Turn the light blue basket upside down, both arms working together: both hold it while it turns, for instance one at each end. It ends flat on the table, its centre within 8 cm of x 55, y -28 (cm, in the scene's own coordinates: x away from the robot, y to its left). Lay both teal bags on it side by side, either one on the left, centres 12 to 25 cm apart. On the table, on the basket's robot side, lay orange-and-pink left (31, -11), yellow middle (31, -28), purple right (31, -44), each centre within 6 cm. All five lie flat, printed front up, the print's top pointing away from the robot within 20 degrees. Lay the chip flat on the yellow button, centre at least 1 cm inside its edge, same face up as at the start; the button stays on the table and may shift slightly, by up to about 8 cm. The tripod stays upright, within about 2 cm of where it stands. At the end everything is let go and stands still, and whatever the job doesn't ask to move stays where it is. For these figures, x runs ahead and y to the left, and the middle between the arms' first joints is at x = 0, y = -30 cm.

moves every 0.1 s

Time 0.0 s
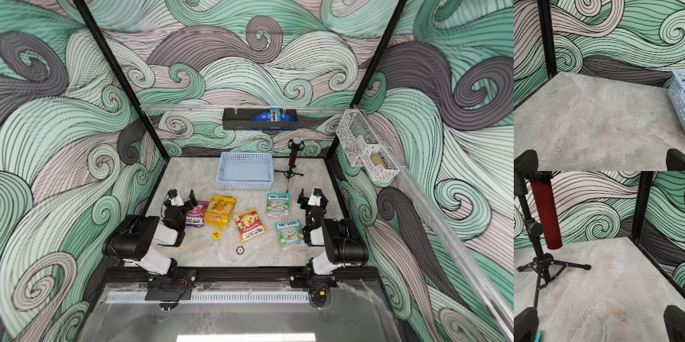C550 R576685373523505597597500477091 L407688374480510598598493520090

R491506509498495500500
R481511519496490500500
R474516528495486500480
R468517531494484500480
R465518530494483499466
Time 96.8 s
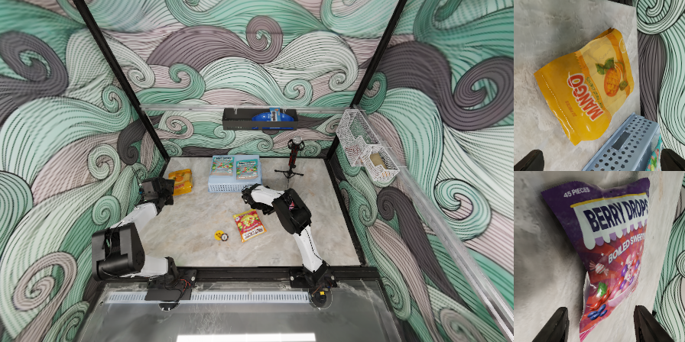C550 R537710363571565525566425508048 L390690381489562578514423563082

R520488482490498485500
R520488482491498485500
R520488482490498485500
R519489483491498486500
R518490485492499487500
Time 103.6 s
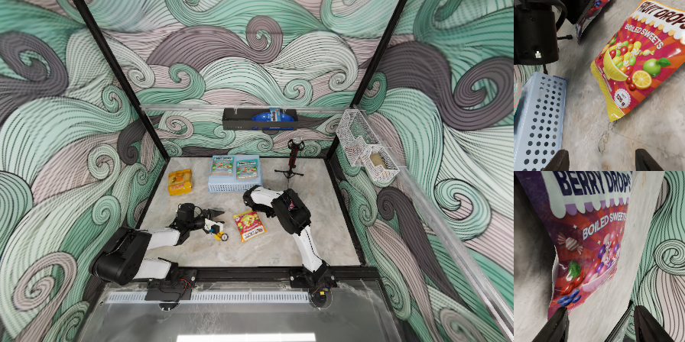C550 R542706359579558521556418516048 L463703345582542539493575434046

L522513483513522514500
L521514483512522514500
L521514484512521514500
L514512489508515511500
L512512490508514510500
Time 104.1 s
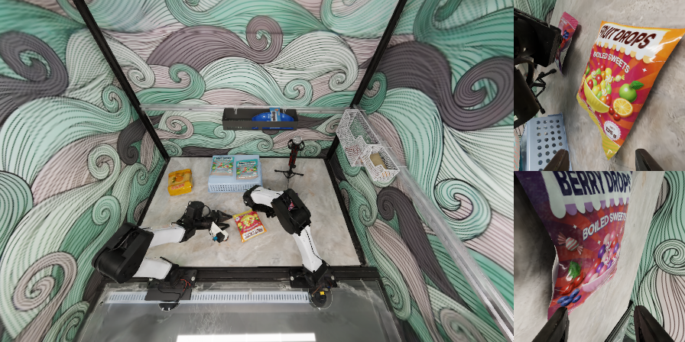C550 R542706359579558521556418516048 L471704341583548527468582452046

L510513490507513510500
L512512489507513509500
L509510492504510507500
L507510492503509507500
L507510493503508506500
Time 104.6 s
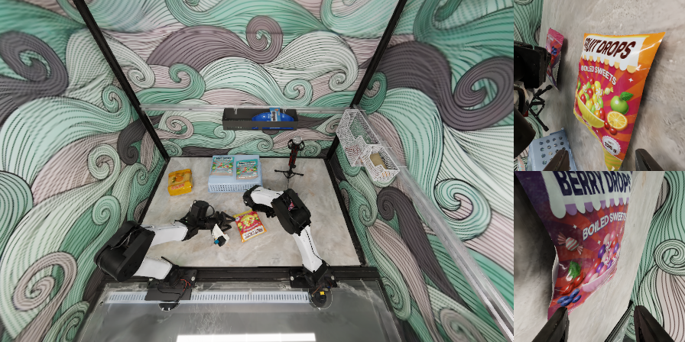C550 R542706359579558521556418516048 L474705339583552521456583465046

L509510492503509507500
L509511492503509507500
L509510492503509507500
L506509494502507505500
L503509494500505504500
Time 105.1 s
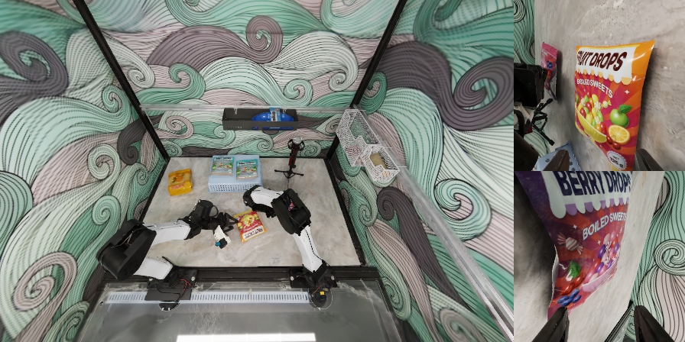C550 R542706359579558521556418516048 L477706337581555518450583475046

L501509496498503503500
L501508496498502502500
L502507496497502502500
L502506497497502502500
L502505497498502502500
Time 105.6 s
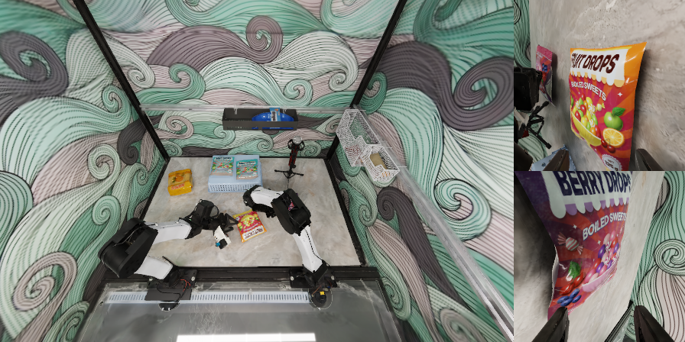C550 R542706359579558521556418516048 L477707337581557516448581475046

L501503498
L500502498
hold
hold
hold
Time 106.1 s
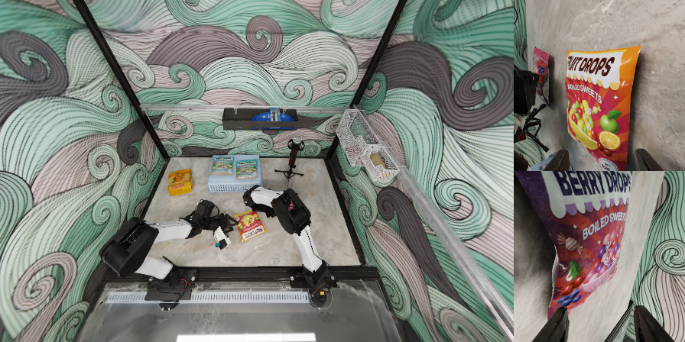C550 R542706359579558521556418516048 L477708336580558515446580475046

hold
L503510500
L505520501
L506523501
L505519503
L504512504502498498500
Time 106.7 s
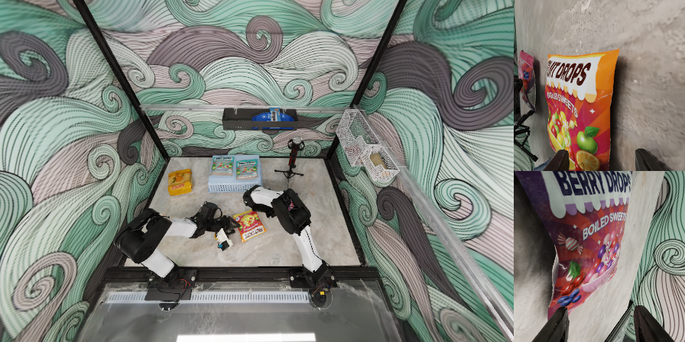C550 R542706359579558521556418516048 L479715336579560512445579474046

L504510504502497498500
L505511502
L506514500499497500500
L508514501497497502500
L509514503496497503500
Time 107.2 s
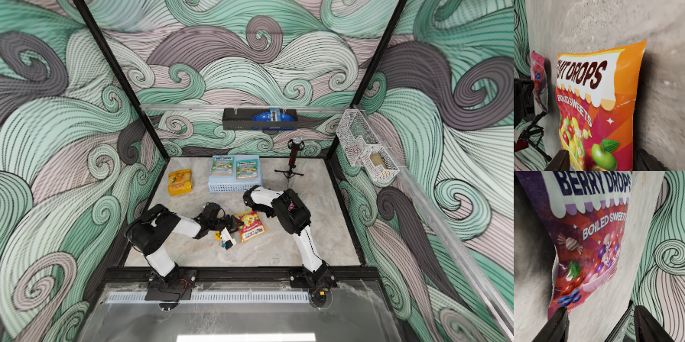C550 R542706359579558521556418516048 L484715339583554515449584480045

L507514502495496504500
L505514501494496504500
L500514499494496505460
L496514498494496505460
L496510498496496503476
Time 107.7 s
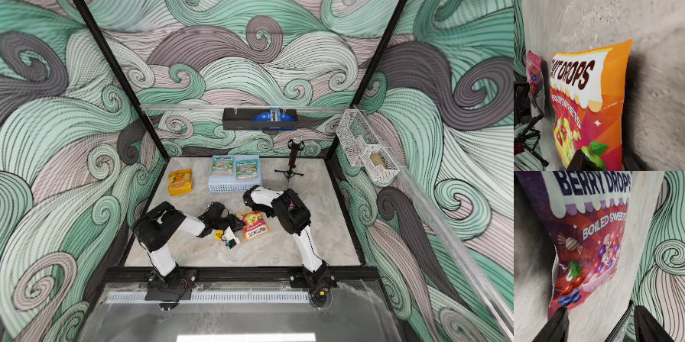C550 R542706359579558521556418516048 L487717340582555514448583479022

L495509498496496503480
L495508498496496503480
L495509498496496503480
L494501498496497501490
L494493497497497499490
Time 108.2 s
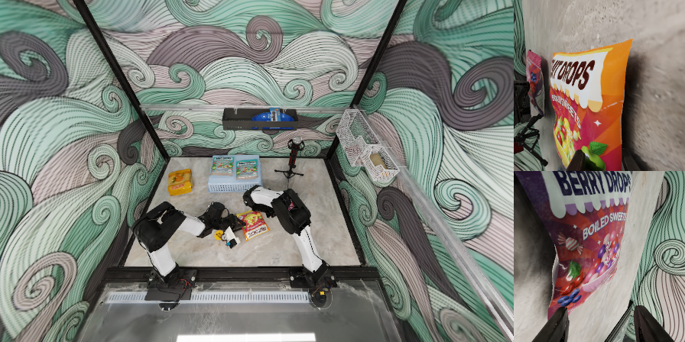C550 R542706359579558521556418516048 L488717340582555514448583478021

L492482497498498497490
L492471497499498494490
L494462498500500492490
L497454500503501489490
L501461500504502489481
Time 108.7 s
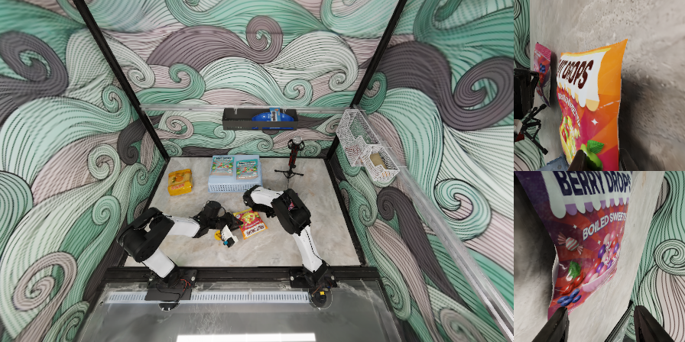C550 R542706359579558521556418516048 L484711340582555517450582472020

L503470498504504490482
L503480497503504492482
L503482498503504493490
L504481499504504493490
L505480500505504493490
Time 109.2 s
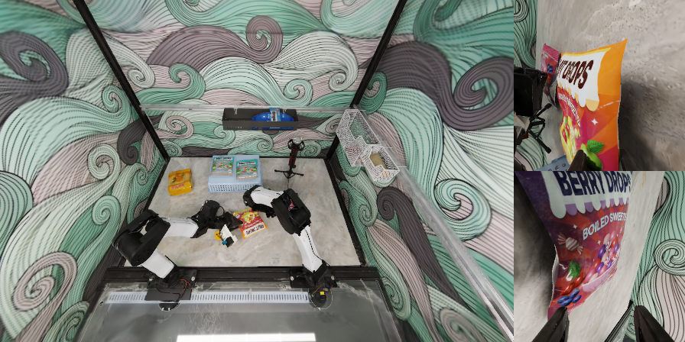C550 R542706359579558521556418516048 L484709339583553516452583471020

L504481501505504493490
L504485501505503495490
L503491501504502496490
L502495501503501498490
L501498501
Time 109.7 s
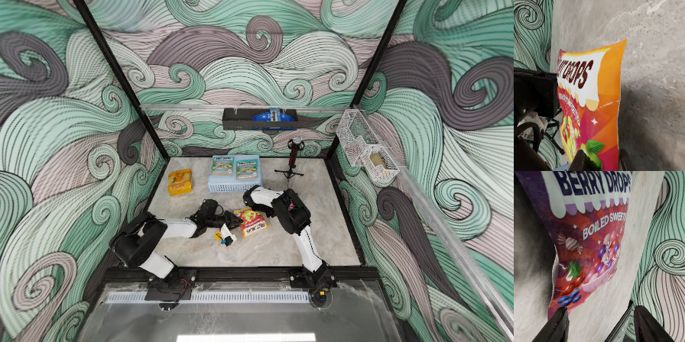C550 R542706359579558521556418516048 L485704339587547515457587475020

hold
hold
hold
hold
R501492501500493500500
R501484502500486501500
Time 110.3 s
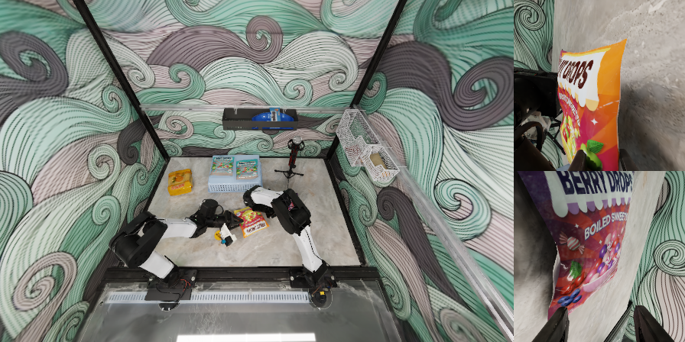C550 R542707358579558521555418518048 L485704339587547515457587477019

R505479503501480501500 L498500502500491501490
R505473509504476502500 L496499503500483501490
R507475512506474502500 L494497506499476500490
R508480513505474502500 L494495512499471499490
R510484514505474501500 L491494518500468499490
